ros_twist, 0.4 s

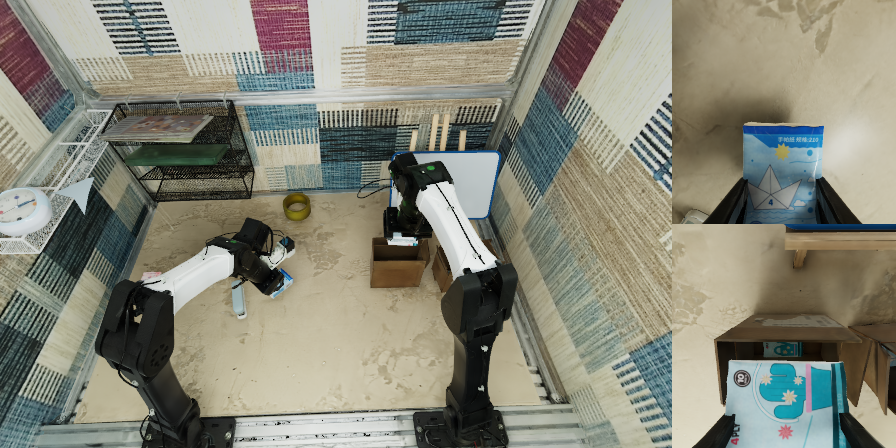R 400 -209 196, 16 3 -99, -4 -100 -3, 64. L 358 135 64, 22 -25 -94, -71 -70 3, 42. Camera -108 -48 901, 62 1 -79, -2 -100 -3

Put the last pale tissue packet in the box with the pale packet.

right_twist: {linear: {x: 0.001, y: 0.000, z: 0.001}, angular: {x: 0.00, y: 0.00, z: 0.00}}
right_gripper: {position: 0.023}
left_twist: {linear: {x: -0.046, y: -0.126, z: -0.056}, angular: {x: -0.01, y: 0.01, z: -0.50}}
left_gripper: {position: 0.000}
